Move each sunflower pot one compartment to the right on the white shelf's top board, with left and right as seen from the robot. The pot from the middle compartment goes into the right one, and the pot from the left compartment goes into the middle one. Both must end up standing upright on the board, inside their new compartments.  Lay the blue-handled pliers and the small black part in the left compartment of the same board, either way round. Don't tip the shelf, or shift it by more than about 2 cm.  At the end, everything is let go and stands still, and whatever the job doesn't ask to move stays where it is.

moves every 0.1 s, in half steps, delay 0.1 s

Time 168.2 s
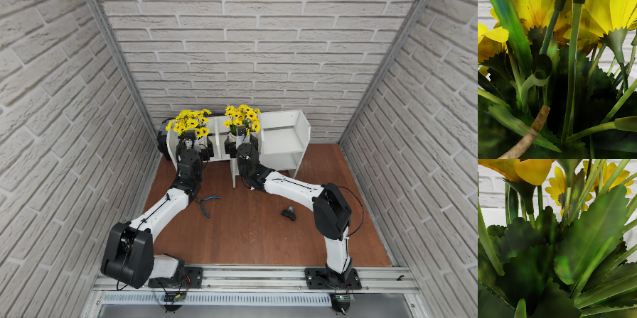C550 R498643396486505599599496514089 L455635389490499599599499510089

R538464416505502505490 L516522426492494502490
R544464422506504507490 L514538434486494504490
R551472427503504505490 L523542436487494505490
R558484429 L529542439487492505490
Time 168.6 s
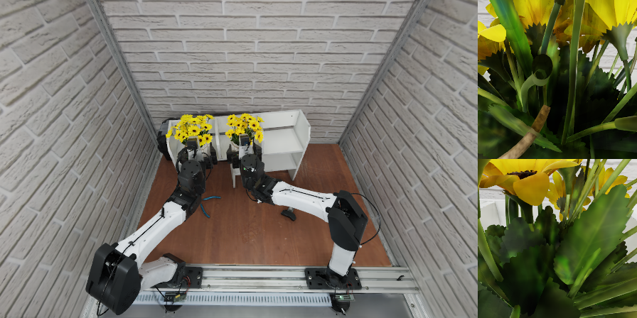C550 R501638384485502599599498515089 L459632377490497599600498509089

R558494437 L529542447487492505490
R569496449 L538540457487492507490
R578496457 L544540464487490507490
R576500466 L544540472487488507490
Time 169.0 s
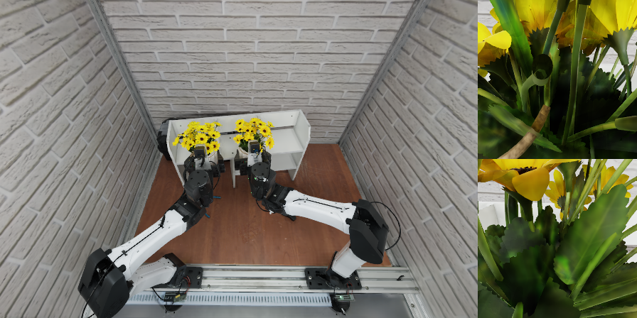C550 R511637375486502599599498514089 L468633368491497600600497509089

R584500480 L556540485488490509490
R587502494 L560534501490488509490
R585510502 L556520508493488506490
R582512512 L562510515497490503490
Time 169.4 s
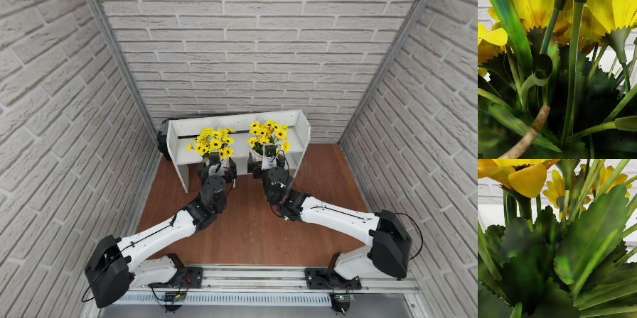C550 R524635372489500599599500511089 L480637366491501600600500509089

R577516517497496497490 L562508523499492502490
R567520520497494495490 L557510526497492503490
R562524533494494493490 L556518539495494505490
R553524544494490493490 L551520553495494505490
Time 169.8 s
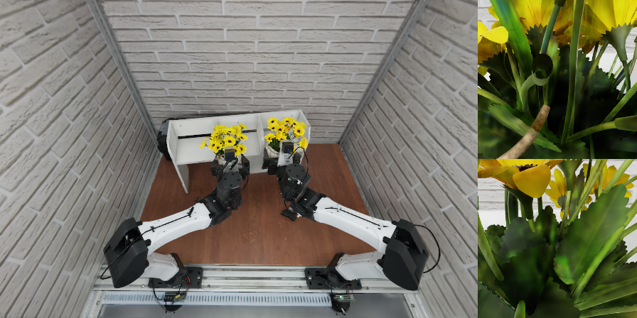C550 R537634376491499600600501509089 L490636370489501599599499511089

R543528545494490493490 L545520552497496505490
R529530556492490494490 L536526565495498505490
R513534567493490496490 L524526574496498507490
R502532570493490496490 L516524576496498507490
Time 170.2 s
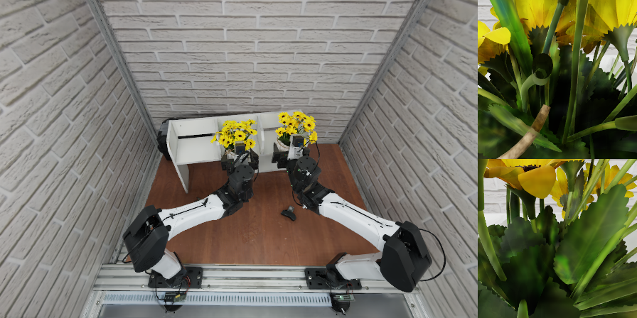C550 R545636385490500600600500510089 L496636379487500599599498513089

R499520577495490497490 L515528579496502507490
R496504580500492500490 L513530581494504508490
R495496574503492503490 L513528579494504508490
R497504567502494501490 L511534574494504508490
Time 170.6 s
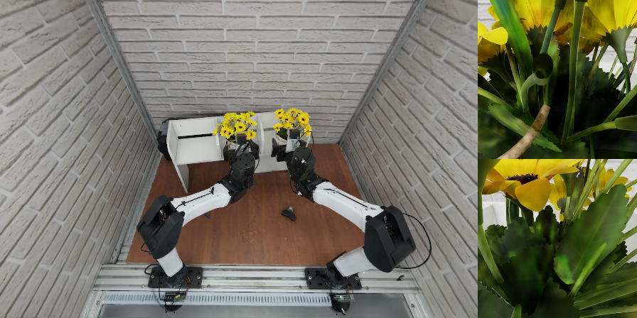C550 R545639398489503599599498511089 L497636391485499599599497515089

R498510554502494501490 L514540560492506508490
R501508549 L514544554492506508490
R501506543 L512540546492506508490
R502500532 L510536539492504508490
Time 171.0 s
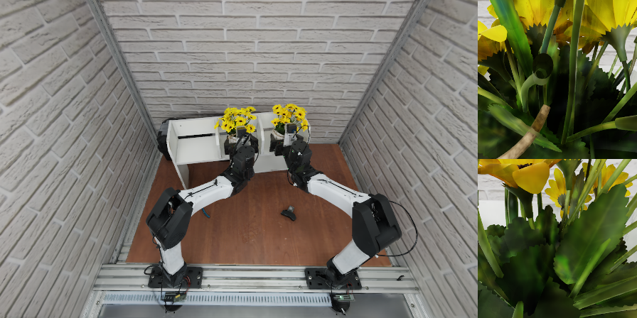C550 R544642406488504599599498512089 L497639399486500599599498514089

R504504522 L507538527494504508490
R504506514 L508542521493502506490
R505510513 L507548517493502506490
R505516511 L505550517492502508490
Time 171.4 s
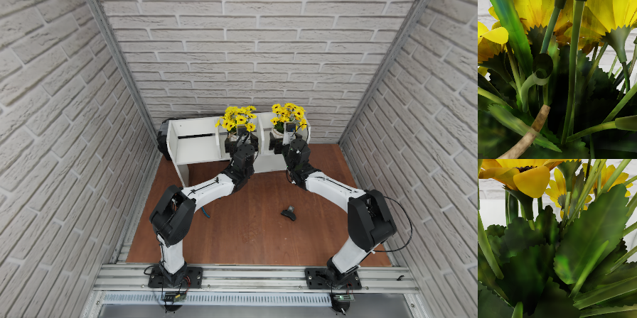C550 R544643408487503599599499513089 L498640401486500599599498514089

R505522513 L504552515492502508490
R507526511 L502554516492502508490
R506524509 L502552514492502508490
R508520506 L501552512492502508490
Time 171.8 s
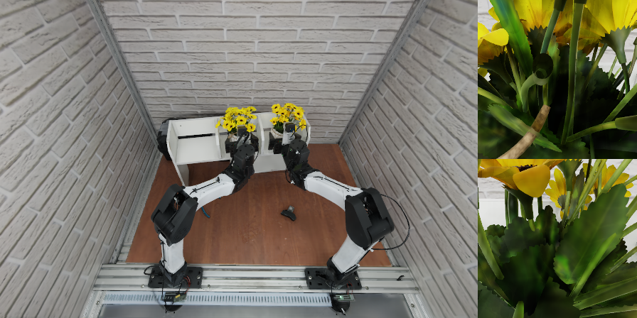C550 R544644409487501599599499513089 L498641402487499599599497513089

R509520504 L503550510490500509490
R509520504 L503550510490500509490
R509522504 L503552510490500509490
R509522504 L502550508490500509490
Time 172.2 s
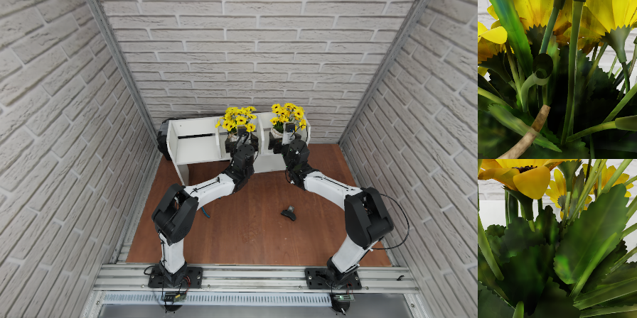C550 R544643409487501599599499513089 L498641403487499599599497513089

R507522502 L502546506490500509490
R502518501 L499530504493500506490
R498510501 L499514502
L498508501
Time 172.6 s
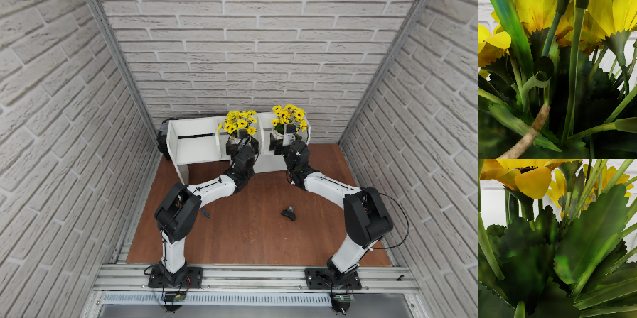C550 R545646410487502599599499514089 L498646403487501599599500513089

L498508501
L500508500
L500508500
L500506500
L500506500
L500506500
L500506500
L500506500
L500506500
R500504500498500501514 L500506500497500503514
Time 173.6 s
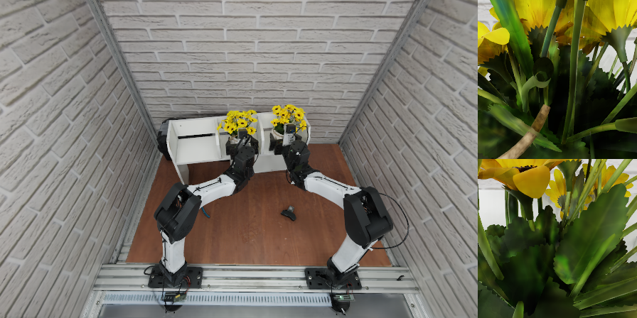C550 R545646410486502599599499514089 L498646404487501599599500513089

R500502500498500501506 L500506500497500503506
R500502500498500501505 L500506500497500503505
R500510500
R500512500
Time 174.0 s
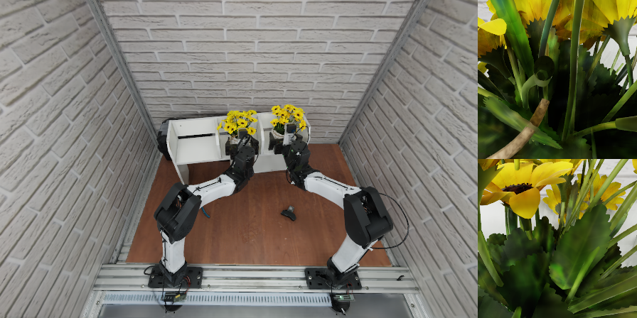C550 R545644410486500599599500514094 L498647404487503599599502513094

R500512500
R505510472 L504496470
R508508442 L507494440
R511504416 L509490415
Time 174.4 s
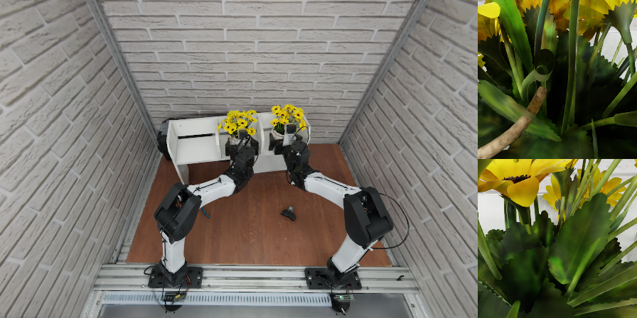C550 R546647407486503599599500514094 L498648402487503599599502513094

R510484429 L511484423
R508478430502498501500 L513484424501502498500
R512488429500496500500 L511486423501504496500
R514500418498492499500 L512490412498506494500
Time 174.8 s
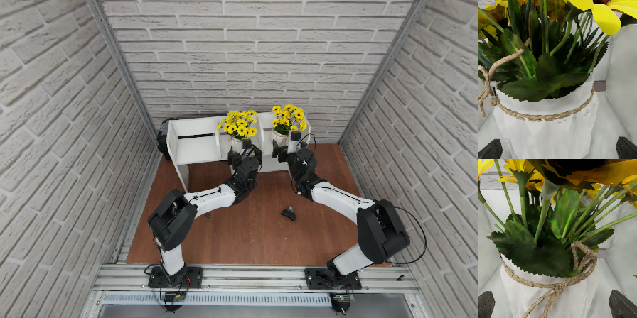C550 R548645396485502599599500515094 L502650390491505599599504509094

R508496436498492499500 L508484430500504494500
R517490448499488498500 L522498442496508493500
R528492456498486499500 L530520451490512494500
R541498450497482497500 L542540448485516498500
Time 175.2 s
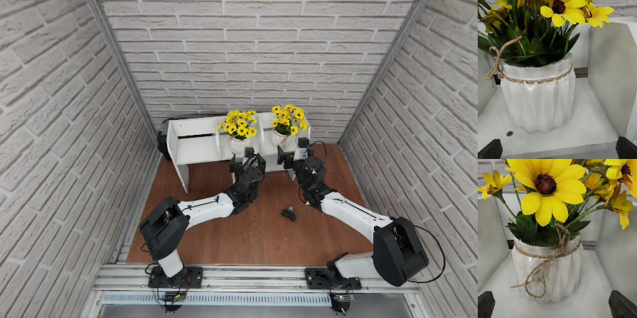C550 R551643386481501598598500519094 L506651380497508600600503503094

R535496462498486499500 L536532455487514497500
R534496472498486499500 L541532458487516497500
R537502482495486497500 L545534459486518495500
R552506484495488497500 L554544455485522498500
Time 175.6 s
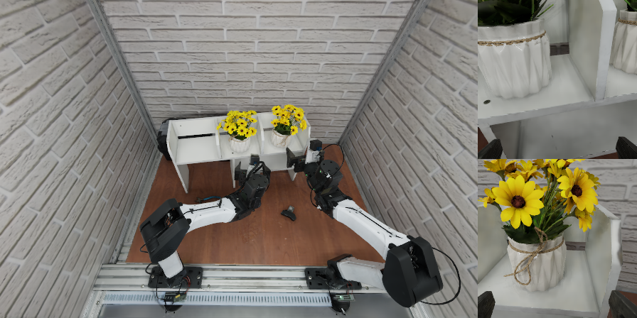C550 R560639382477499597597500523094 L512658374504516599600504495094

R538504486495488497500 L548538461487518497500
R534500487496488499500 L548546463485518500500
R537502490496488499500 L550556462482518501500
R552498495496490499500 L561568455480522503500
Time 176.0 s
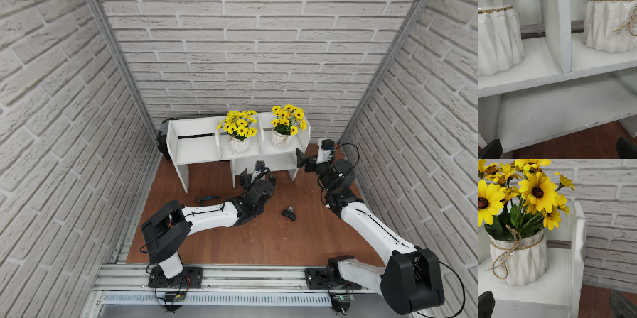C550 R570639382476500597597500524094 L519663368514522596599503485094

R537496492498490499500 L552558462482518503500
R535490491498488499500 L552554462482518503500
R538482488500488500500 L551552460482518503500
R553476488500490500500 L562556453480522501500
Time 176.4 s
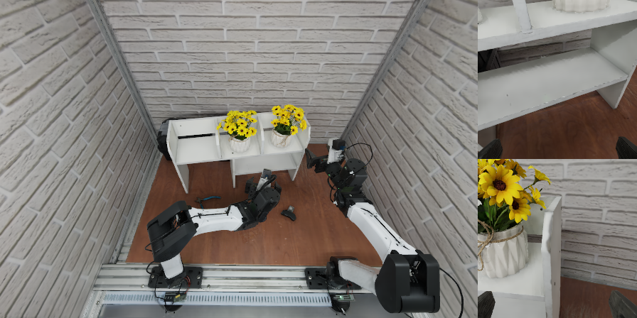C550 R579640382474502597597501526094 L526673362522532592597505475094

R537472490502490499500 L554542461484518500500
R534472487502488499500 L554540461484516500500
R538476486502488499500 L555540459484516500500
R556478485499490498500 L564548452482518501500
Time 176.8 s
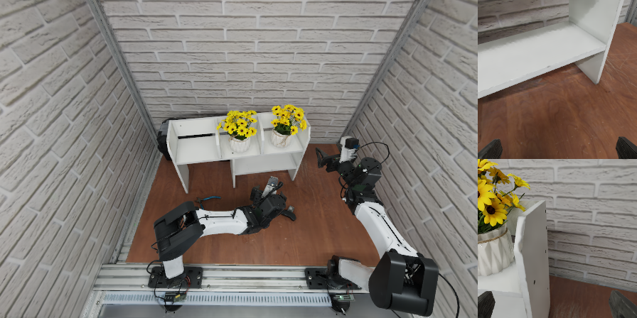C550 R589637381473501596596501527094 L533682355530541586594504466094

R539482490500490500500 L551542460484516502500
R511488495498488501500 L549542458484516502500
R491498498498490501500 L550542456482516503500
R487498499498492501500 L559546449482518503500
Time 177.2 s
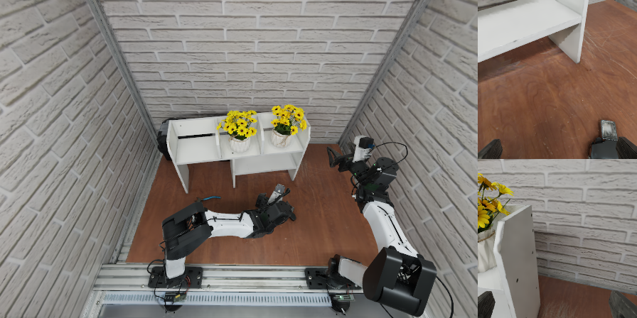C550 R595635380472501596596501528094 L540690349535550579590504457094

R492498500 L550540456485514504500
R494496500 L541538460486512504500
R494496500 L537530468488510503500
R496496501 L536526470488508501500
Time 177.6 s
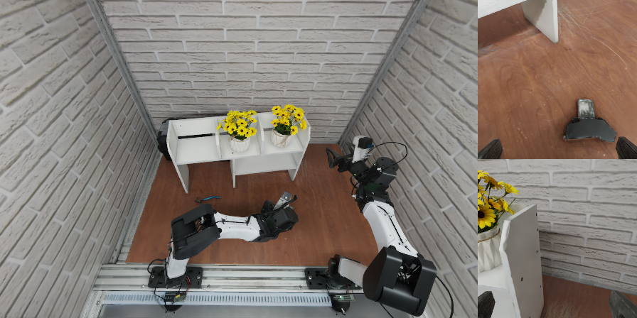C550 R595635379470501595595501530094 L546697343539557572587503450094

L534522470490508501500
L528518474492506500500
L524514479494506500500
L522510482494504500500
